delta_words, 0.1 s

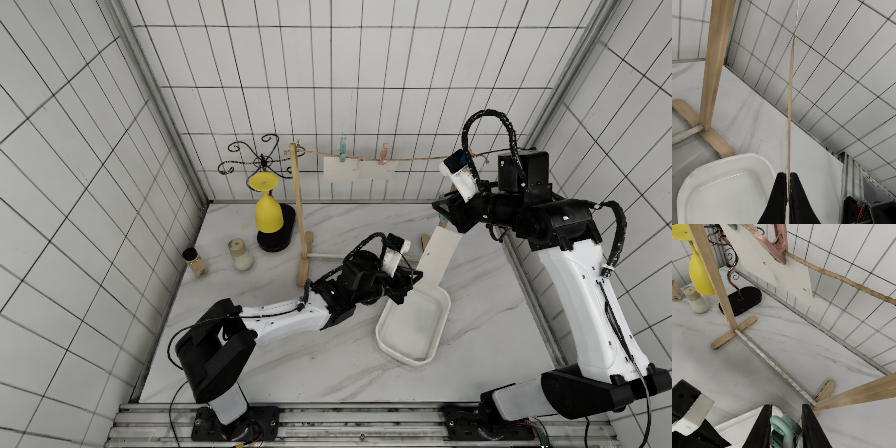R 229 486 471, -48 56 67, 77 -9 63, 20. L 199 654 392, 91 22 35, 41 -47 -78, 1. Camera 896, 0 76 64, 100 0 0

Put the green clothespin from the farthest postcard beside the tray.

R right 24 down 51 near 15 tipnear 10 cw 3 tipright 3 close 5 L down 55 near 44 tipnear 19 ccw 8 tipleft 18 close 1
